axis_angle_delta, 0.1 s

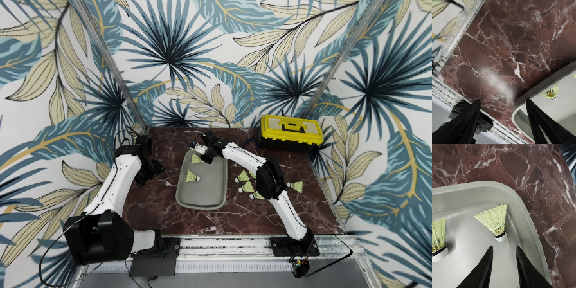R 438 114 71, 32 41 -85, 91 -38 16, 37. L 260 343 158, 10 11 -99, 70 -72 -1, 73. Camera -43 58 798, 62 -2 -78, -1 -100 2

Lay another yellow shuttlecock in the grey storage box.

right position: -1.2 -3.7 2.9; rotation: 0.12 0.30 -0.95 15.4; gripper: 4.2
left position: 0.1 0.0 0.1; rotation: 0.03 -0.99 0.12 0.8; gripper: 7.4
